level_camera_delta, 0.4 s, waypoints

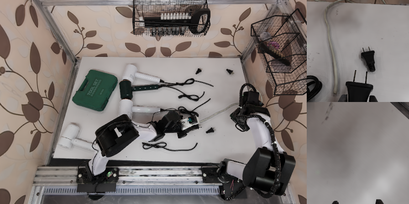R 426 852 337, 26 94 22, 62 1 -79, 33. L 195 876 319, 90 40 16, 15 6 -99, 20. Camera 946, -1 88 47, 100 2 0

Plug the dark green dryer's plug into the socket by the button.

R500500500500500500501 L452481505528527544480
